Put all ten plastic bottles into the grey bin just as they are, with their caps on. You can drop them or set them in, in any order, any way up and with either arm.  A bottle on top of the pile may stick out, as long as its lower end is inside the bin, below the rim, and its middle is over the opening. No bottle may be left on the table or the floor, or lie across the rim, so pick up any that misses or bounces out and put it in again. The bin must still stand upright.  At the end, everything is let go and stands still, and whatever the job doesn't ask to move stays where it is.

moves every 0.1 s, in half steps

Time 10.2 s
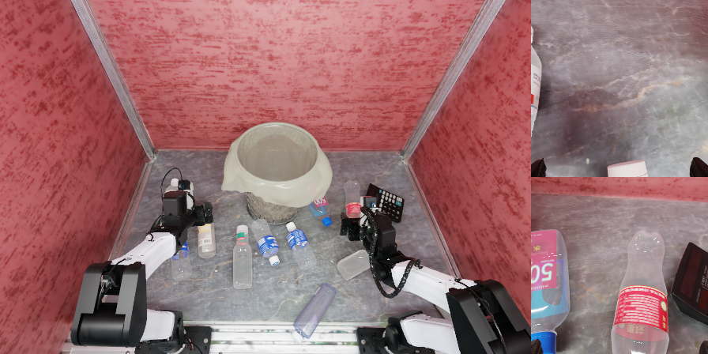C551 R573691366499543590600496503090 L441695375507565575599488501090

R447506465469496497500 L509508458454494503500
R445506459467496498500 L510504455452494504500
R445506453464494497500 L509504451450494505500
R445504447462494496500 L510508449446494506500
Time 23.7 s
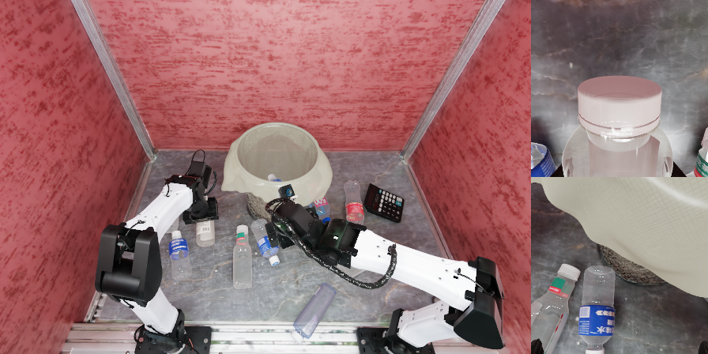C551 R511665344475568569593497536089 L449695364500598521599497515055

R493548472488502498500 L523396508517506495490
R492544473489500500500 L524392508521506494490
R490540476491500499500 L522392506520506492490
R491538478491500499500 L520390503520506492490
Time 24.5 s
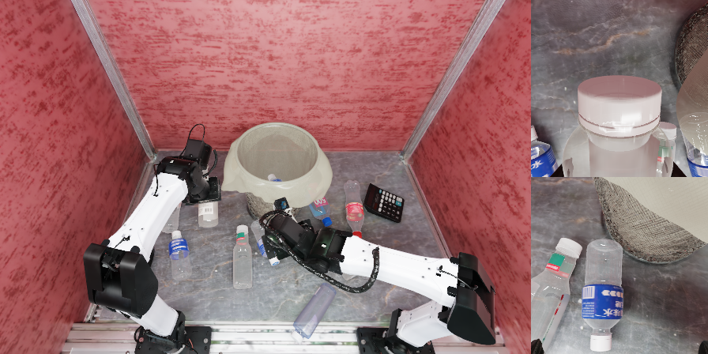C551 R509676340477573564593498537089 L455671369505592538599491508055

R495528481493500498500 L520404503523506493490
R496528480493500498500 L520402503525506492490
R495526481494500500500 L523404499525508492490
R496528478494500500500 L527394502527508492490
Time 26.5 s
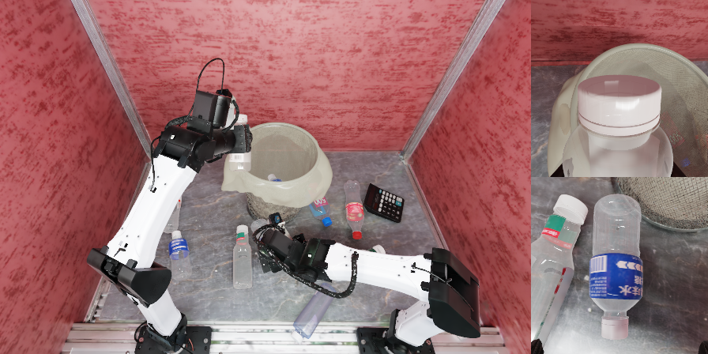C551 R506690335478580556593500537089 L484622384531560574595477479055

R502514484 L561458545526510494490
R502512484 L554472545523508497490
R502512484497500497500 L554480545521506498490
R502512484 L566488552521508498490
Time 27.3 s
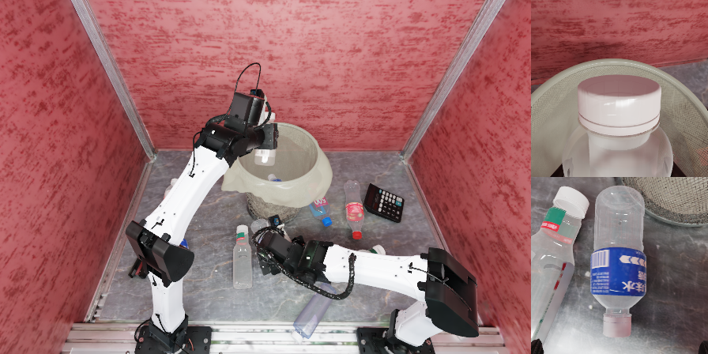C551 R506692334478580555593500538089 L501630396536557574593480470055

R504508488 L531482529516502498490
R504508488 L529482523514502499490
R504506488 L522476517514502497490
R504506488 L517474517514502497490
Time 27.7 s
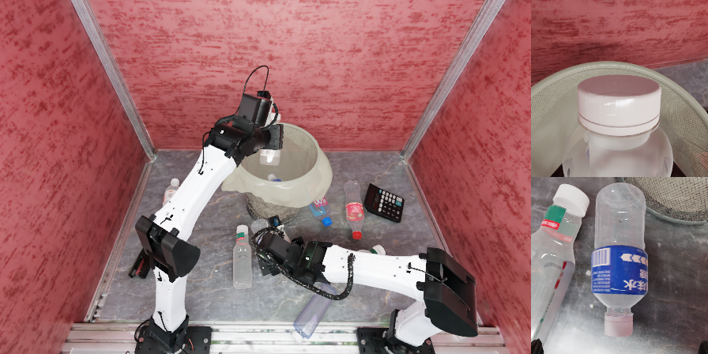C551 R506692334478581555593500537089 L505632398536557574593481469055

R504506490 L515474516516502496490
R506506493 L517474515516502496490
R507504497 L519480514514502497490
R506504498 L519488516510502498490
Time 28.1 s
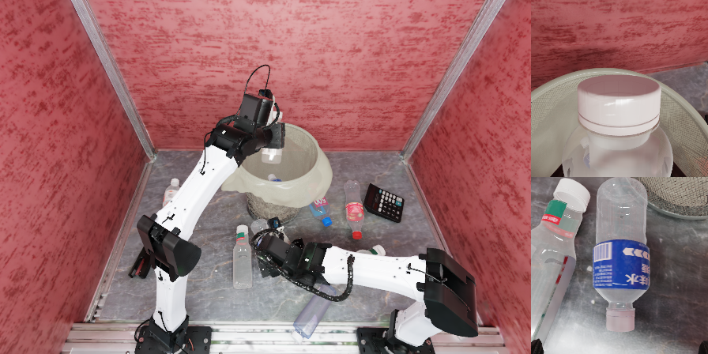C551 R506693333478581554593500537089 L506632399537555575593481468055

R504502500 L517494515508502499490
L514490514510502498490
L508476510512500497490
L507470506512500497490
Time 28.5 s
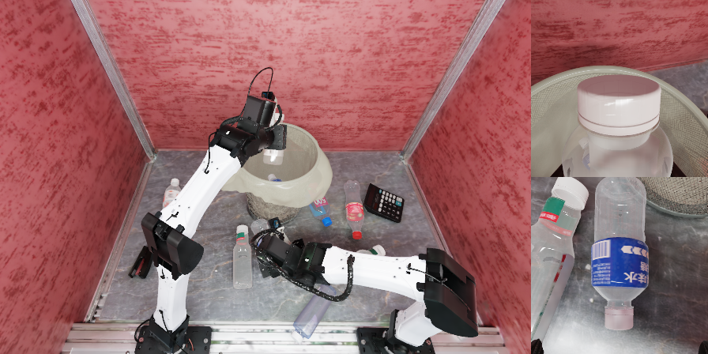C551 R506693332479582554593500537089 L507634400536556574593482468054

L507472506512500497490
L507472506512502497490
L504474505509502496490
L501478504507500497490
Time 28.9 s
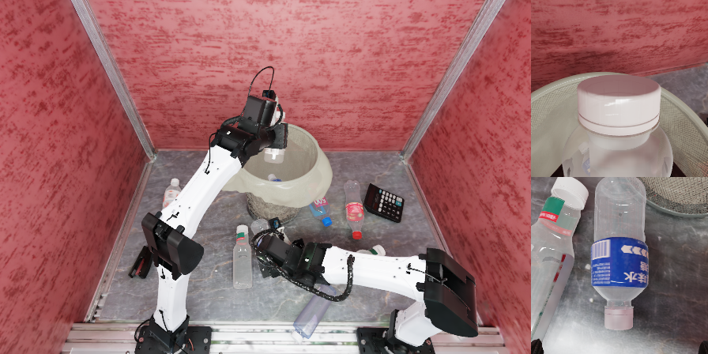C551 R506693332479582554593500537089 L508633401537554576593482468054

L501484502
L500486500
L499490498
L499494498
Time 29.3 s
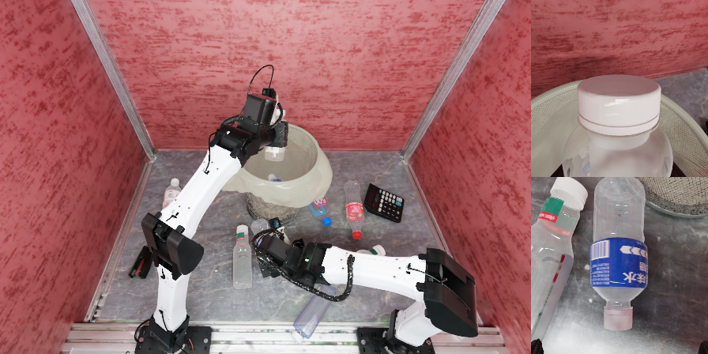C551 R506693332479581554593499537089 L508631402537552577593482467054

hold
hold
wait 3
R492518512 L499500498500500500536
R485534523 L499500498500500500536
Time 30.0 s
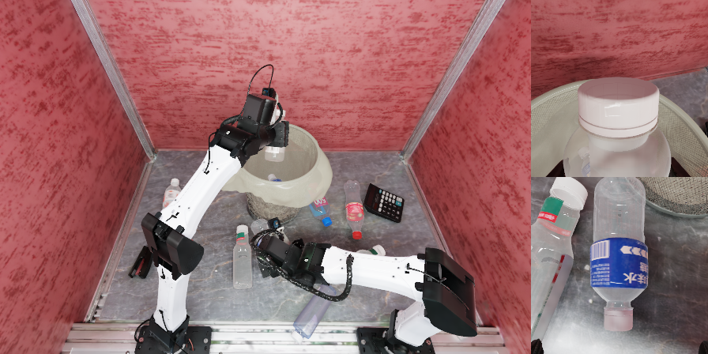C551 R506694333480582554593499537089 L508631402537552577593482467073

R478556537500502500500 L491494488498500501530
R473564545 L485488478
R477540539 L485488478
R474534538501498508500 L463486461492498501500
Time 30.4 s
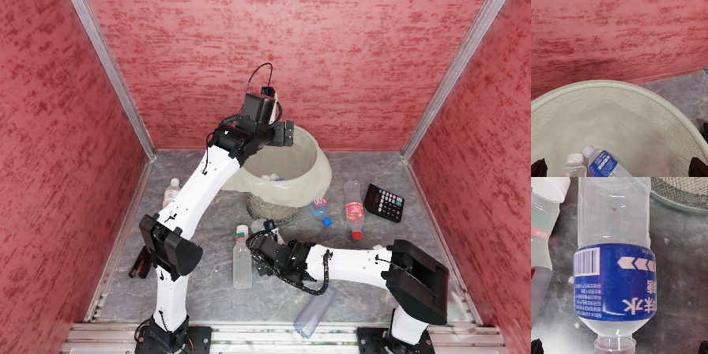C551 R504705338484583554594496535089 L507628400537551578593482467089

R471532540502498510500 L445494447486496503500
R472538539500498511500 L427510436479494506500
R475536534499496509500 L419518431476492505500
R474520527499496509500 L423526442476492505500
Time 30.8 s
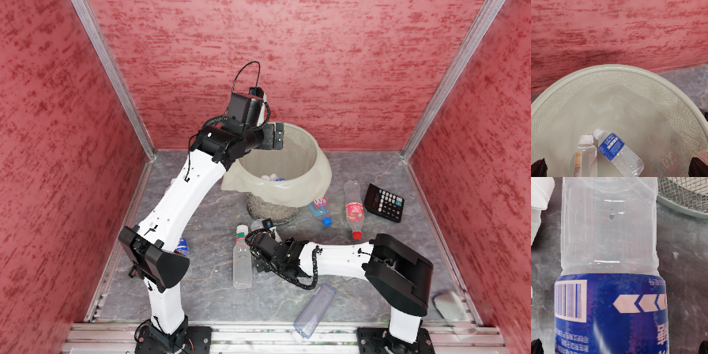C551 R503712343483582554594496535089 L498625392534554577594483470089

R474510521501496508500 L425536441474492504500
R477508518501496508500 L429542440474492504500
R477504518499496509500 L431546439474492504500
R479498517499496509460 L427546436473492502500
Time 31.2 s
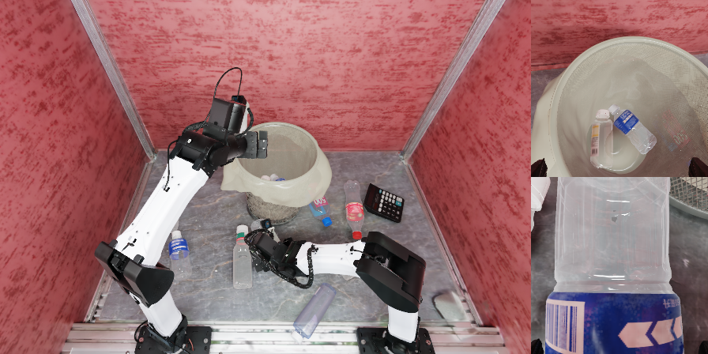C551 R502715344483582554594496535081 L487628384530561573595483476089

R481498516499498509460 L427544436475492501500
R480494514501498508460 L433546438475492501500
R481494512501498508460 L437554439475492501500
R483494511498498507460 L439560438475492501500
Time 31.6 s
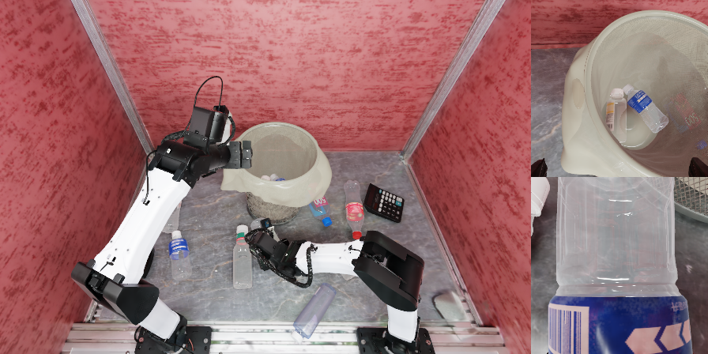C551 R501716345482582555594497535059 L477631376526566570597482481089

R484494508498498507460 L443560443475492503500
R482482498498498505490 L442562446475492503500
R480468488498498505490 L442566446475492503500
R481464486 L448566450475494503500
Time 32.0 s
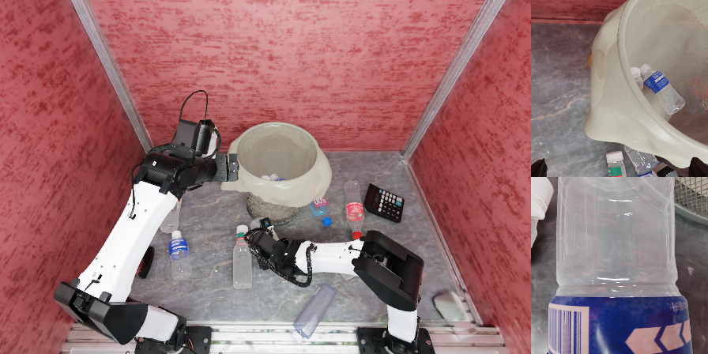C551 R501715345482582554593497535059 L468637369521572566598483488089

R487444477500498506490 L450570449475494503500
R486422465503496507490 L450574451475494503500
R483414468506498510490 L456568455476494505500
R488396475511496513490 L460568458476494505500
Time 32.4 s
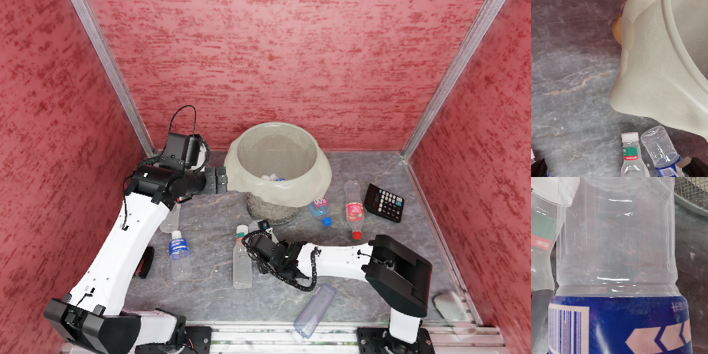C551 R500710340481582553592497539059 L460645364517577562598484494089

R495390483514494514490 L460568458476496505500
R501398487515494511490 L460570458478496504500
R499392487518490512490 L460568458478494504500
R500394485519486510490 L464568458478496504500
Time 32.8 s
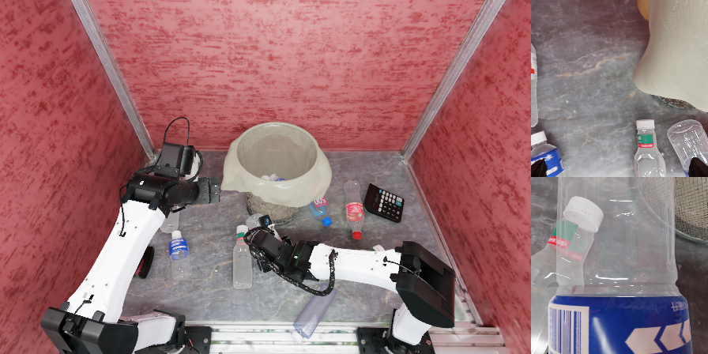C551 R499696338474578557591500541059 L454652360512581557599486498089

R500398485518486508490 L467566459477496503500
R495392487521484509490 L467566459477496503500
R490390491521484511490 L469564461479496502500
R483382494523484515490 L469564459480496504500
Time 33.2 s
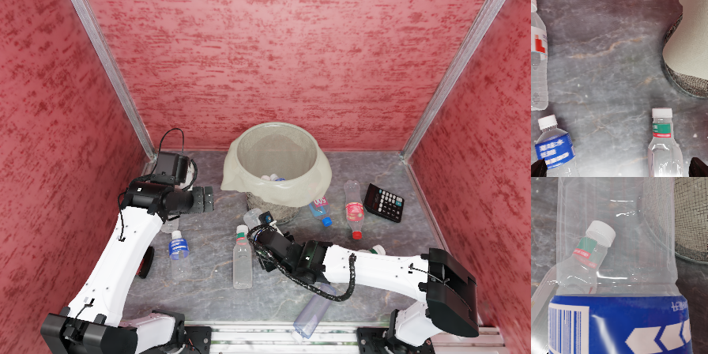C551 R499685337468572561588499548059 L449660356509585552599488502089

R483400496519488514490 L479550468484496502500
R477394501519490516490 L479546469486496501500
R474390504519488516490 L477548470486496501500
R468376506521488520490 L472554466484494502500
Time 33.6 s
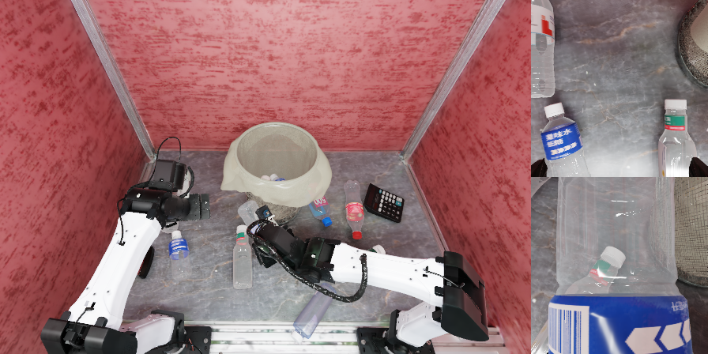C551 R496674337461567564585499552059 L445665353506587548599490505089

R475388503518490519490 L477548470486496501500
R478386509518490519490 L478546472486496501500
R478386515518490519490 L478546472486496501500
R474376521519490521490 L475550469484496502500
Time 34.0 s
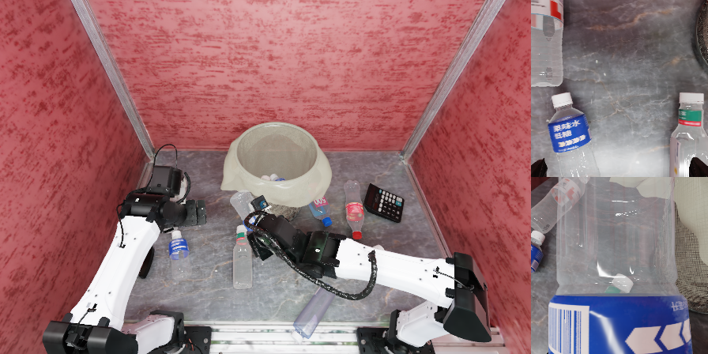C551 R492662339455559567583500556059 L442670350504589545599492508089

R479390517516492519490 L480544471486496501500
R484396526516494519490 L480544471486496501500
R488402535516494518490 L479544469487496501500
R488392546516494519490 L478548466486496501500
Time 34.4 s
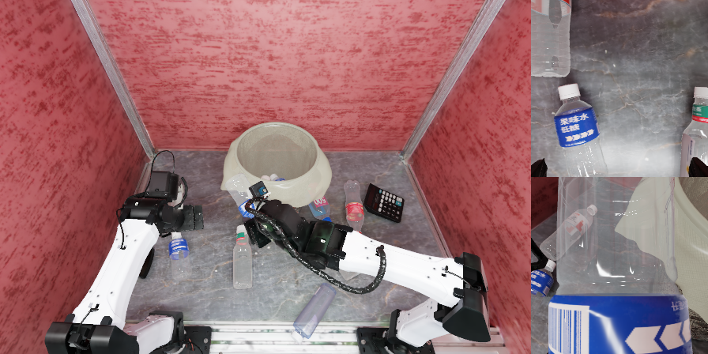C551 R490650344450552570582501557059 L439675348502591541599493511089

R487406537516494518490 L482542471487496501500
R492416540515496516490 L485540472487496501500
R497422546514496514490 L483542472487496501500
R500412560517496517490 L479546468486496501500
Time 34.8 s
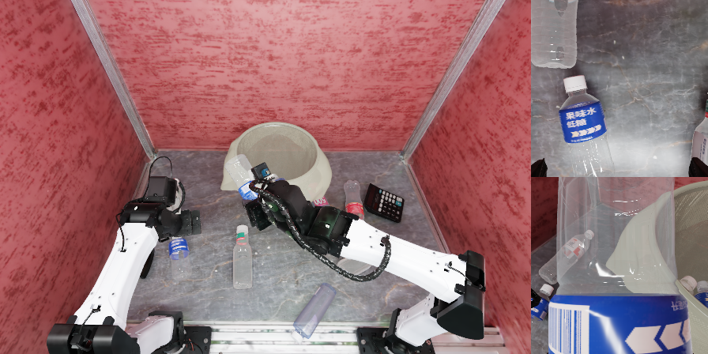C551 R490641351449546573582501557059 L437679346500592539599494513089

R500418549517496517490 L484540470487496501500
R504420548517496517490 L484538470487498501500
R508422553519494516490 L484538470487496501500
R513416566520496518490 L481542469486496501500
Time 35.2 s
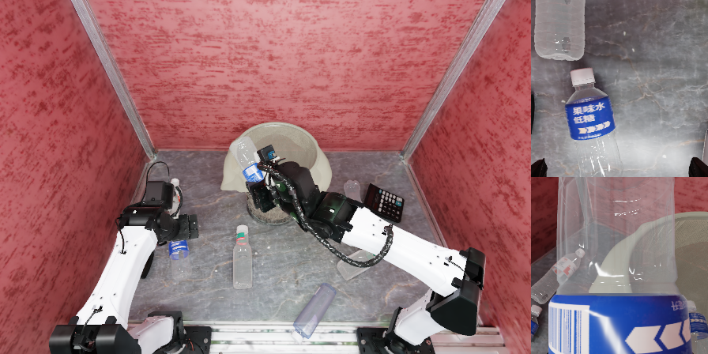C551 R493634361449540576583500555059 L434682344499593537599496514089

R513424555520496518490 L486538471486496501500
R512426553520496518490 L486536471487496501500
R516432556522494517490 L484538470487496501500
R521432569523494519490 L480542467486496501500
